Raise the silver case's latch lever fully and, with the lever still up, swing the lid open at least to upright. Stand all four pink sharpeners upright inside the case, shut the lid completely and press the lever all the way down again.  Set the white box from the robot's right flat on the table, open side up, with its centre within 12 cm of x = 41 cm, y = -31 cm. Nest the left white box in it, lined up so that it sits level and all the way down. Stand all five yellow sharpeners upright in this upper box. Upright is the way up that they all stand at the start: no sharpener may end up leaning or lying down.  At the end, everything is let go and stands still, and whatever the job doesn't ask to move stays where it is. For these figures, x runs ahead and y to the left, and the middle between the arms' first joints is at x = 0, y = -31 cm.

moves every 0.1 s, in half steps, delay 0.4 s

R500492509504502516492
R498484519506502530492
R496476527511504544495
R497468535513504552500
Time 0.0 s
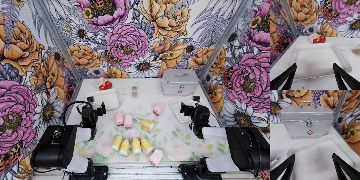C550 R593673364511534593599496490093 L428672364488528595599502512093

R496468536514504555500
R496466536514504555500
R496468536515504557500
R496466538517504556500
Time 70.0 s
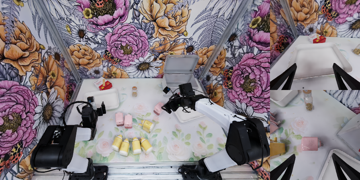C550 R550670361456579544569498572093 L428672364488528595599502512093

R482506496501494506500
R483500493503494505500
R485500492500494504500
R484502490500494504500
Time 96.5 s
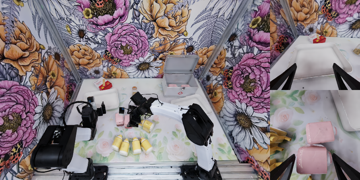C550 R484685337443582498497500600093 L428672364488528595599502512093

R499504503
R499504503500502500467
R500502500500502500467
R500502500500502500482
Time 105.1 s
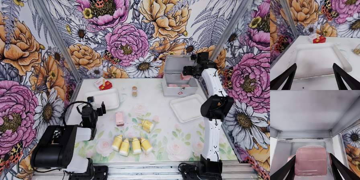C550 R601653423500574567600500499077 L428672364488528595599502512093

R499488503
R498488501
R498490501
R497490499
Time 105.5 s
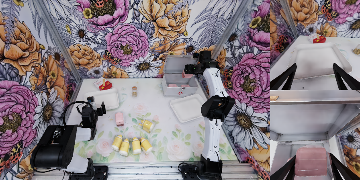C550 R603649424502572570600500497077 L428672364488528595599502512093

R496490497
R498490496
R498490496
R498488496
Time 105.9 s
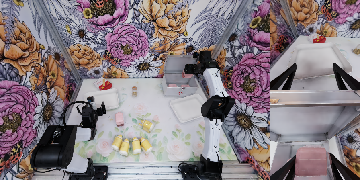C550 R603649424502571570600500497077 L428672364488528595599502512093

R499484498
R499484498
R499488498
R500492500
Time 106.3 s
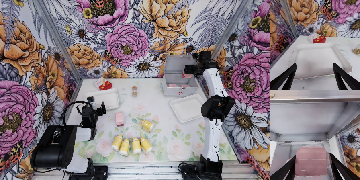C550 R603650424502572570600500497077 L428672364488528595599502512093

R498500501
hold
R498504501
R498504501
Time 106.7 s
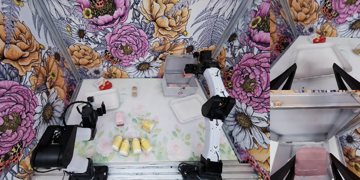C550 R603648424502571571600500497077 L428672364488528595599502512093

R500504500
R500532509496500500490
R501560515491500500490
R501588520487500500490
R503616523483500502490
R502640521479500502490
R502650517478500500490
R502616513482500500490
R503610510484500499490
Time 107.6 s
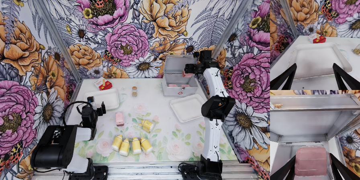C550 R604649425502571571600500497077 L428672364488528595599502512093

R503604510485500501490
R503604510485500501490
R503594505485500501490
R500590504487500500490
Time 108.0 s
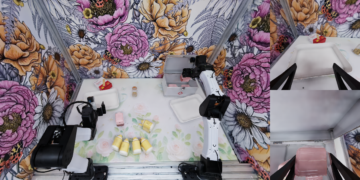C550 R604662427502575566600500497077 L428672364488528595599502512093

R502576504488500499490
R502570504488500499490
R503576501487500500490
R500580500487500500490
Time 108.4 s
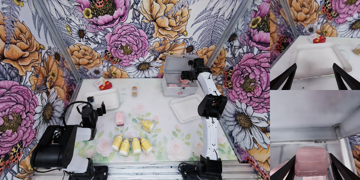C550 R604671428501578563600501497077 L428672364488528595599502512093

R500582496484500499490
R500578496484500499490
R502582495484500499490
R502578490484500499490
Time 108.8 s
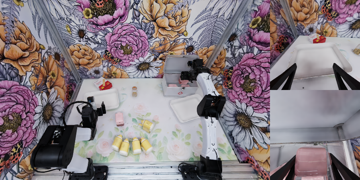C550 R604673429501578563600501497077 L428672364488528595599502512093

R501570488485500501490
R501566488487500500490
R500560491487500500490
R500556491488500499490
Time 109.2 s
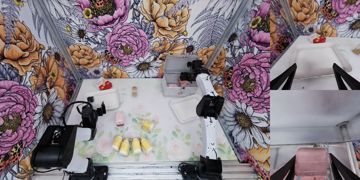C550 R604676430502578563600500497077 L428672364488528595599502512093

R501544493491500500490
R501546493489500501490
R501542493491500500490
R500534496493500499490
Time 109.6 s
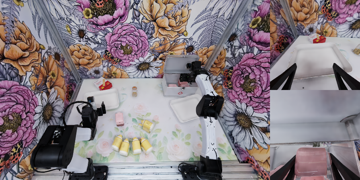C550 R604678429502579561600500497077 L428672364488528595599502512093

R500514496
hold
hold
hold
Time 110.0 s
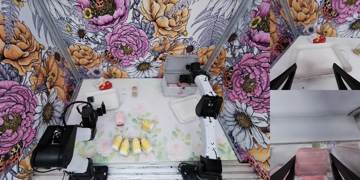C550 R604683429502581559600500497077 L428672364488528595599502512093

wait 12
R499502498498500501514
R499502498498500501511
R499500498498500501508
hold
R498498505
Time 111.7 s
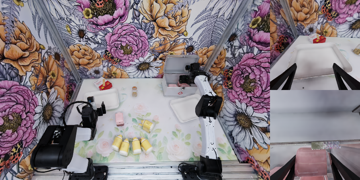C550 R604684429502581558600500497078 L428672364488528595599502512093

R497500504
R496504502
R496504502
R496504502
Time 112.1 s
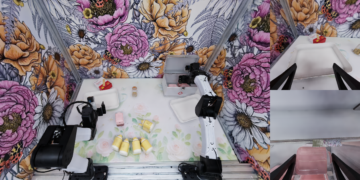C550 R604684428503582557600499497087 L428672364488528595599502512093

R499502503
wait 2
R499496503
R499490503
R499490503
R499490503
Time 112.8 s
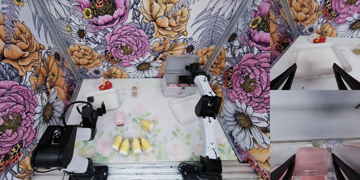C550 R604685428502582557600499497087 L428672364488528595599502512093

R499490503
R498492501
R498492501
R500492500
R500492500
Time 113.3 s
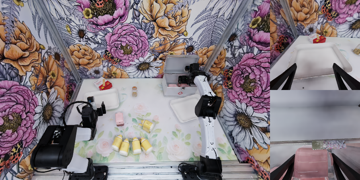C550 R604685428503582557600499497087 L428672364488528595599502512093

R500492500
R498494501
R500494500
R500494500
R500494500
R500494500
R500494500
R500494500
R500494500
R500494500
R499464494504500500500 L493490490492500502500
R498436487506500499500 L484482481483500502500
R497408481509500500500 L478472473475502504500
R498408487511500499500 L479476481478502504500
R499414476509500500500 L484494477471504505500
R497428463 L487514469462504505500
R497436454 L479508463458504505500
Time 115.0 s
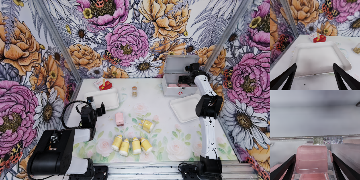C550 R604682427502582557600499497087 L427670362487531594599503513093

R498446465500500500500 L483496470469504504500
R493446454500498500500 L485492470469504504500
R488450444497496499500 L485500465464504504500
R483442439498494501500 L480494461462504504500
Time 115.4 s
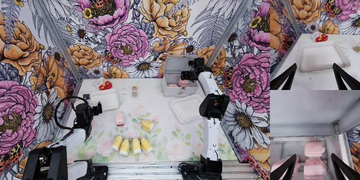C550 R603667424502579562600499497087 L424665359486540591599506512093

R487446457502494499500 L483490466470504504500
R468454458504486498506 L482488460466504504500
R449470456504476498506 L481490453462506504500
R446488460501476497500 L480486456463504503500
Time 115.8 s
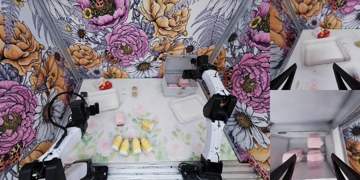C550 R602658417502579562600500498087 L421662356486551585599509511093

R430490463504470498500 L480484452464504504500
R421492468505466497500 L482492446462506504500
R420500464503464496500 L481494445461506502500
R417500463503462496500 L477492445461506502500
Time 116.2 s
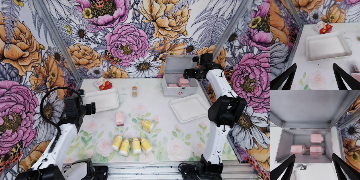C550 R599650410499578563600499503093 L417658352485562577599513509093

R416500462504460498500 L479496444458508501500
R420502460502462499500 L480502443457508499500
R419500458502462499500 L481502440455508500500
R416502457503462496500 L480500438455508500500
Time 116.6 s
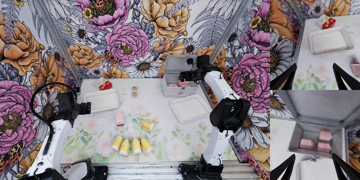C550 R588649404489578562598499519093 L413653347483572568598516507093

R418504456501462497500 L481500440457508499500
R420508451499462498500 L480498438457508499500
R422512447495462498500 L479498436457506499500
R424518437492464497500 L479496435457506499500
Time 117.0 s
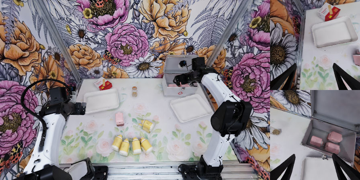C550 R575649398478578559593498536093 L408651341483582555598519503093

R445516452493472499500 L487500446466504499500
R443516448493472499500 L497506459477504498500
R438514448493470499500 L503508470483504497500
R430514445493466499500 L503506479487502497500
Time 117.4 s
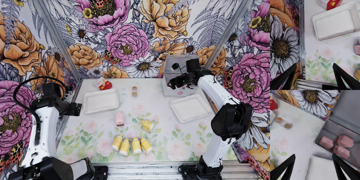C550 R563649391469578555585497553093 L404648336484590542598519497093

R419512440495462498500 L501504484490502498500
R418514438495460498500 L500502487493500499500
R425514439492464497500 L499502489
R423518445492462497500 L498500492
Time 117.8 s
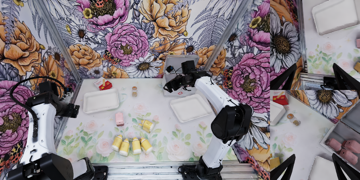C550 R553650385462579549577497564093 L403648332484593534598519494093

R420522451492462497500
R421522459493464499500
R420522460493464499500
R420528455490462498500
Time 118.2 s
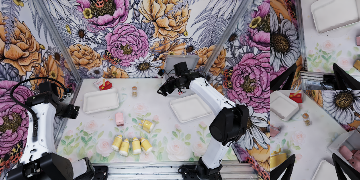C550 R540650378454579541564497577093 L403649330485594531598518493093

R423536453488464495500
R422536447488462495500
R421534445488462495500
R427532447488464495500
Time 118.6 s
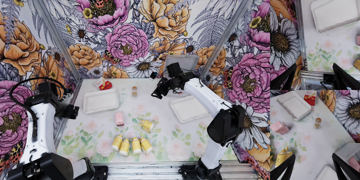C550 R528649372448578533549495587093 L403648329485594530598518493093

R425532448488464495500
R426534445488462495500
R428536445488464495500
R427536443486462494500
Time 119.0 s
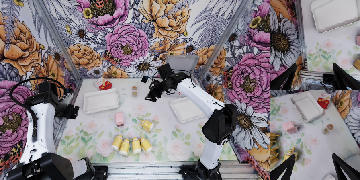C550 R515649365444579523532495595093 L403648329485594530598518493093

R426536441486462494500
R429534444487464493500
R431540438487464491500
R431542438487462491500
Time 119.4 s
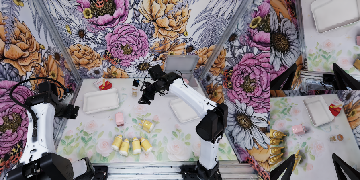C550 R503648359441579513514494599093 L403648329485594530598518493093

R437544442487464491500
R441566453487470491500
R445584461487476491500
R450590471489482492500
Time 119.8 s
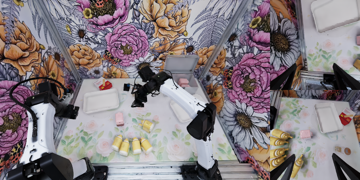C550 R490648352439579503497493600093 L403648329485594530598518493093

R461596479489488492500
R470588488492494493500
R479584493492496493500
R486576494492498493500
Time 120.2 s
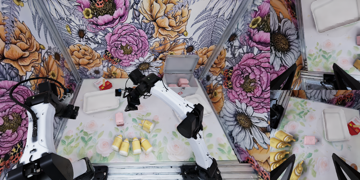C550 R480652346440580494482494598093 L403648329485594530598518493093

R488576495491498491500
R491576491491500491500
R492574493491500491500
R494574492490500489500
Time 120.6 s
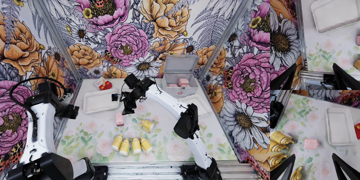C550 R475659345441580492479494598093 L403648330485594530598518493093

R494566492491500491500
R495568494490502489500
R496572491490502489500
R497572490489502487500
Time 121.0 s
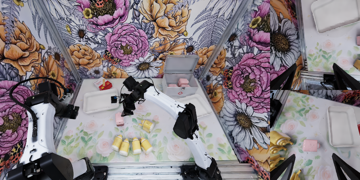C550 R474663345441580492478494597093 L403648330485594530598518493093

R500568491489502487500
R503560492489502487500
R505558493490502489500
R505556493490502489500
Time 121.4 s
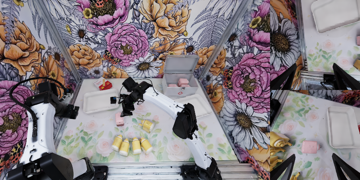C550 R472665345441580492478494597093 L403648330485594530598518493093

R505556493490502489500
R505546493490502489500
R504532494494500492500
R504514494
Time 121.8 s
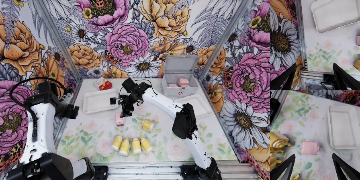C550 R472667345441580491478494597093 L403648330485594530598518493093

R503500496
R504496498
R502494499
R502494499
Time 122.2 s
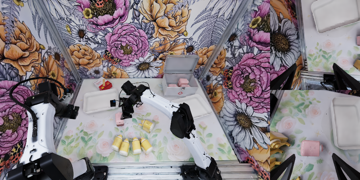C550 R472673344444582489479499598093 L403648330485594530598518493093

R500494500
R499494503
R499494503
R499494503
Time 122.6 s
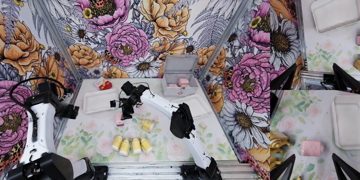C550 R472674343445583488478500598093 L403648330485594530598518493093

R499494503
R499494503
R499494503
R499494503
R499494503
R499494503
R498494501
R498496501
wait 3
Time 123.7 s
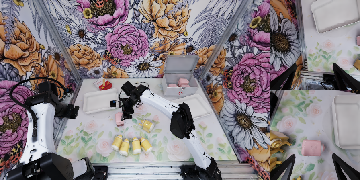C550 R472674343445583488478500598093 L403648330485594530598518493093

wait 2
R494520496500504500500
R488536495
R486548494500506500500
R487532496500506500500
R484526499501508502500
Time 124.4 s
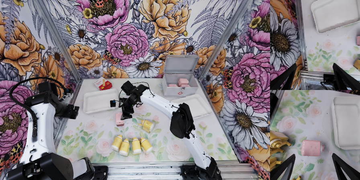C550 R472673344445583488478499598093 L403648330485594530598518493093

R485522501501508502500
R490530498500508500500
R491530496498506501500
R491528496
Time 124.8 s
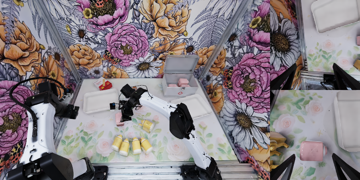C550 R471679343445583489479500598093 L403648330485594530598518493093

R489526496498506501500
R489526496
R493528495
R496526496
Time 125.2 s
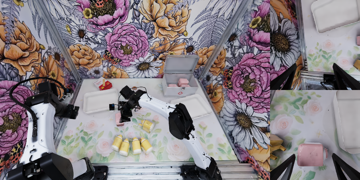C550 R470682343445583490481499598093 L403648330485594530598518493093

R498524496
R500524496
R502524495
R502524495
